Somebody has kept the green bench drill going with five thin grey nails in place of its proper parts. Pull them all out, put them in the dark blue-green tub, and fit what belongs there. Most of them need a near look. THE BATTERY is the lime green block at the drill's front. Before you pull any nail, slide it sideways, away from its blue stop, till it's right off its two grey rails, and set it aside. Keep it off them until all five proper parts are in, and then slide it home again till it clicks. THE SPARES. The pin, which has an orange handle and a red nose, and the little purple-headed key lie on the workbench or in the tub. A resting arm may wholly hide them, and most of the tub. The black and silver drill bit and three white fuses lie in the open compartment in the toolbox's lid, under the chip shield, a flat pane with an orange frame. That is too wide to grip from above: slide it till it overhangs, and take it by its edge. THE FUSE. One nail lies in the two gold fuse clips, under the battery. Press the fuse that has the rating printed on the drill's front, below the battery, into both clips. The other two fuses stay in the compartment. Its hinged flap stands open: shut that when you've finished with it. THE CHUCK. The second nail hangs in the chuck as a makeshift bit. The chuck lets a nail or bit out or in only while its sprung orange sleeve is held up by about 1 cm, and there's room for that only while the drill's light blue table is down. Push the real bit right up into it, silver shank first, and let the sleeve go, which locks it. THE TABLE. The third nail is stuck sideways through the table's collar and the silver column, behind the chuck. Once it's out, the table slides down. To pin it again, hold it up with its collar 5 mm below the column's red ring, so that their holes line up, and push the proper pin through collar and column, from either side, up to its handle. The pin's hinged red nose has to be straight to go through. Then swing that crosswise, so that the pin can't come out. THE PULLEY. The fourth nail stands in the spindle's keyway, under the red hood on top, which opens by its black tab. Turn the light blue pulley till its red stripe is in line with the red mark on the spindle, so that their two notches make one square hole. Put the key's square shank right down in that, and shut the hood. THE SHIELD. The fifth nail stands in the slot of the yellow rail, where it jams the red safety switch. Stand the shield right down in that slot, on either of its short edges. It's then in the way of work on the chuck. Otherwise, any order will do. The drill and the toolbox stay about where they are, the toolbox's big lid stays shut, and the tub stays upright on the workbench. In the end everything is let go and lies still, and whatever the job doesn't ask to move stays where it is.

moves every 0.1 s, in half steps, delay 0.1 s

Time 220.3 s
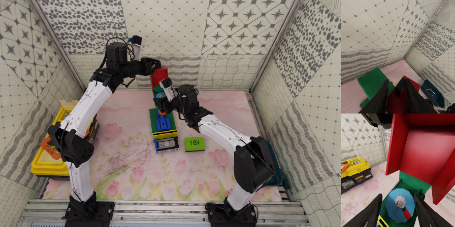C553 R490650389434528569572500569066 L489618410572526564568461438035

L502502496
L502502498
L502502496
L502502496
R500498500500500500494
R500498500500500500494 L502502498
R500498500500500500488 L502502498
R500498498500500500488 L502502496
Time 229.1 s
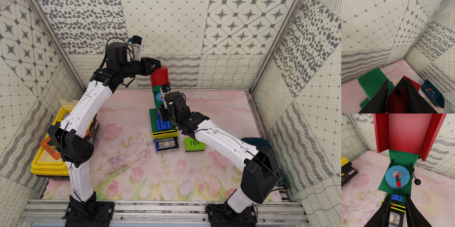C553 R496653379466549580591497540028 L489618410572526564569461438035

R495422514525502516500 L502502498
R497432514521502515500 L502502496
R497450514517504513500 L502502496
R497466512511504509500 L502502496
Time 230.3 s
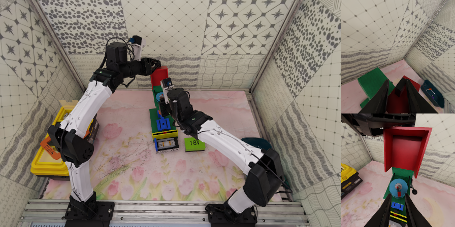C553 R495643381463537585592500540028 L489618410572526564569461438035

R500508500 L502502498
R500508500 L502502496
R500508500 L502502496
R500508500 L502502496
R500508500 L502502496
R495510510502496500513 L502502496
R489514521504492502513 L502502498
R482518529508486503520 L502502496
R474524534508482503513 L502502496
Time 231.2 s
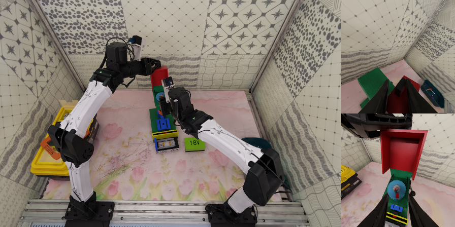C553 R496642384463535586592500540047 L489618410572526564569461438035

R472528530508480503519 L502502496
R472528524508480501513 L502502496
R475526516506482502507 L502502498
R478526507504486500500 L502502496
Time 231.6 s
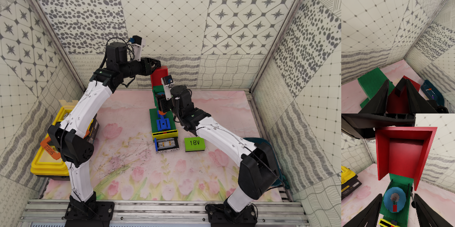C553 R494644389457530585589500545066 L489618410572526564569461438035

R482530503502490500500 L502502496
R486532501500492498500 L502500498
R488538501500494498500 L502502496
R488542501498494498500 L502502496
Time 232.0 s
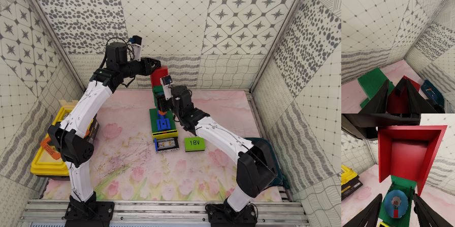C553 R493645390454528584588500548066 L489618410572526564569461438035

R490540501 L502502498
R490534501 L502502496
R492528499 L502500496
R492526499 L502502496
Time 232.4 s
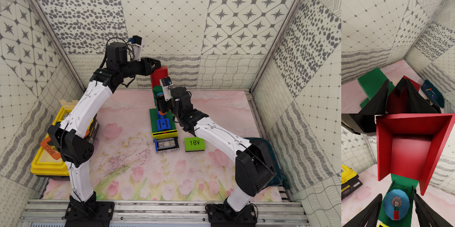C553 R492647390454528584588500548066 L489618410572526564569461438035

R494528498 L502502498
R494528498 L502502496
R494526498 L502500496
R496516498 L502502496
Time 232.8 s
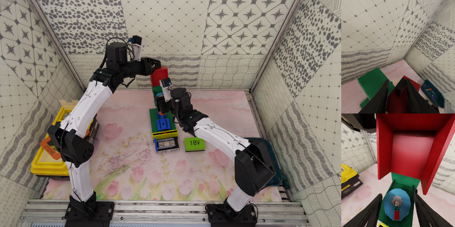C553 R492650390453529583587500549066 L489618410572526564569461438035

R498504498 L502502498
L502502496
L502502498
L502502496
L502502496
L502502496
L502502498
L502502498
L502502498
L502500496
L502502496
L502502496
R500498500502500500494 L502502496
R500498500502500500494 L502502496
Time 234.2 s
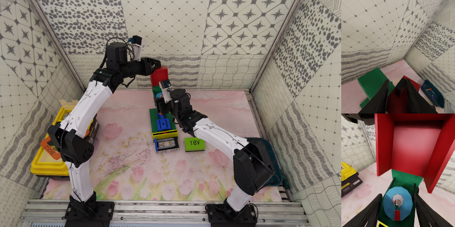C553 R492651390453530583587500549064 L489618410572526564569461438035

R498498498500500500488 L502502498
R500498500500500500488 L502502498
R500498500500500500488 L502502496
R500498500500500500494 L502502496
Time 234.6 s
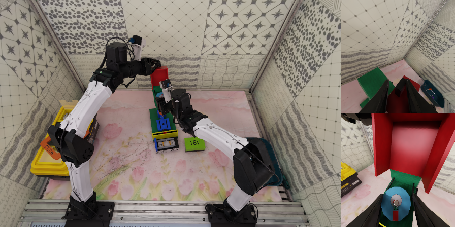C553 R492651391453530583587500549059 L489618410572526564569461438035

R500498500500500500494 L502502498
R500498500500500500494 L502500496
R500498500500500500504 L504502496
L502502496
L502502498
L502500496
L502502496
L502502498
L502502496
R500496496500500500514 L502502496
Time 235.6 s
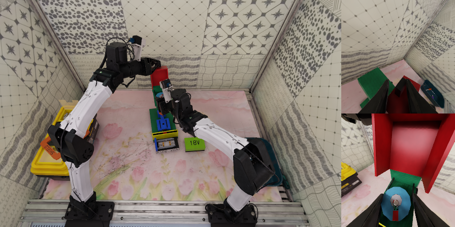C553 R492651391453530583587500549059 L489618410572526564569461438035

R500494494 L502502496
R500494494 L502502496
R500494494500500500490 L502502496
R500494494500500500494 L502502496
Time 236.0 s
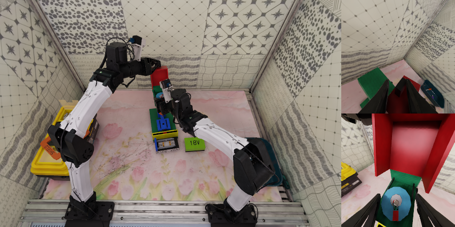C553 R492651391453530583587500549068 L489618410572526564569461438035

R500496496500500500494 L502502498
R500494494 L502502496
R500494494 L502502496
R500494496 L502502496
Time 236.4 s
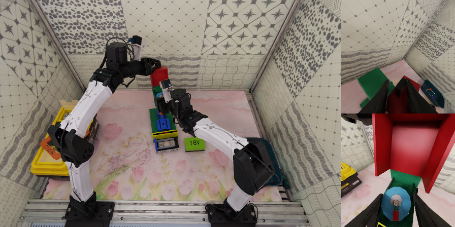C553 R492651390453530583587500549063 L489618410572526564569461438035

R502494496 L502502496
R502494498 L502502498
R502494498 L502502496
L502502496
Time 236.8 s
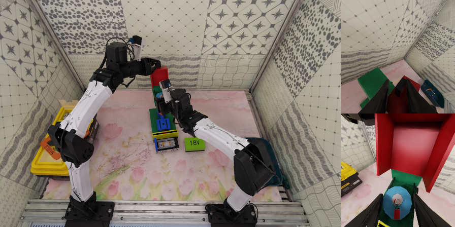C553 R492650390453530583587500549063 L489618410572526564569461438035

L502500496
L502502498
L502502498
L502502496
L502500496
L502502496
L502502496
L502502496
R500502502500500500494 L502502498
R500502502500500500494 L502502498
R500502502500500500488 L502500496
